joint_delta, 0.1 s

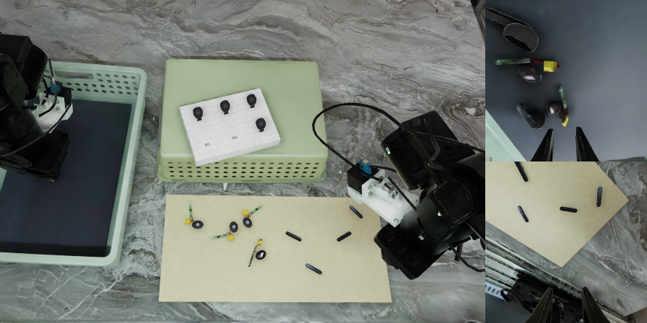R joints 23 67 51 -74 1 -14, 155 -241 117, 0 0 -100, 60 -80 0, 30. L joints -5 104 67 -54 0 9, 309 278 40, -3 0 -100, -25 -97 0, 21. Camera 4 9 712, 43 -6 -90, -3 -100 6

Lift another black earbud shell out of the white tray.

R524509490519500505501 L456467580418488586511
